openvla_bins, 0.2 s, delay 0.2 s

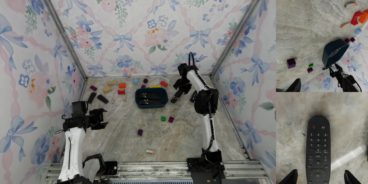R 336 -8 1032, 9 52 85, 78 49 -38, 64. L -191 148 776, 44 2 90, -13 -99 9, 62. Camera 882, -2 -61 -80

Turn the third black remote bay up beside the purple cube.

129 129 136 133 131 129 172 128 128 128 128 128 128 166
